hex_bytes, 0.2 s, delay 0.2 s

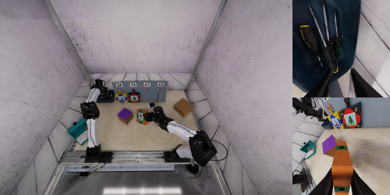R -9 728 436, -67 52 54, 74 50 44, 30. L -451 790 759, 0 83 56, 3 -56 83, 42. Camera 893, 0 75 66, 100 0 0

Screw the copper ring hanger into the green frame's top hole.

800800800800800800FFF7DD58C6BD8DB6EFA9582A
